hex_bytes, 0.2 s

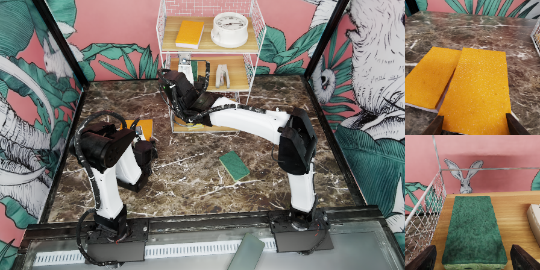R -51 536 600, -1 26 97, 100 1 0, 79. L -240 802 519, -21 37 90, 97 -2 23, 56. Camera 838, 0 82 57, 100 0 0

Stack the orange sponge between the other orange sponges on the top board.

7918AB72E8187E07EF21C8F483F72C7E4803812D5D
